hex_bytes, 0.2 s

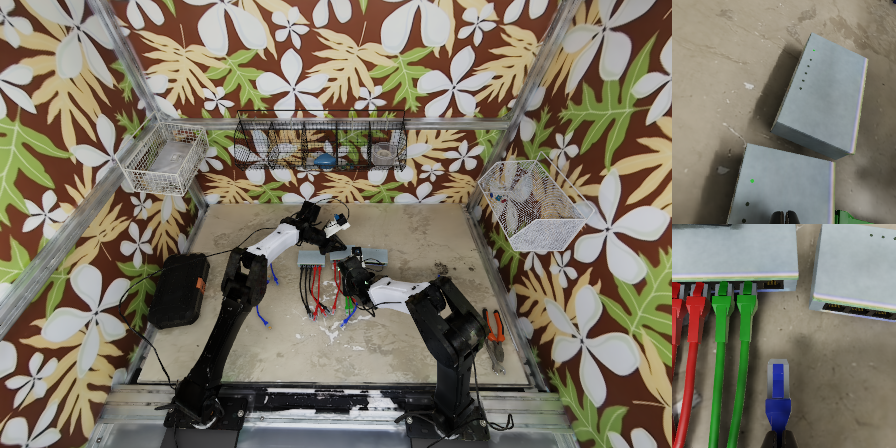R 54 847 478, -3 78 62, 100 -2 6, 6. L 11 839 609, 81 59 2, 21 -26 -94, 0. Camera 886, -1 76 65, 100 2 0

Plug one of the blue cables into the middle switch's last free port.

7DD8018BE7FA7D880AFFF800800800800800800FFF
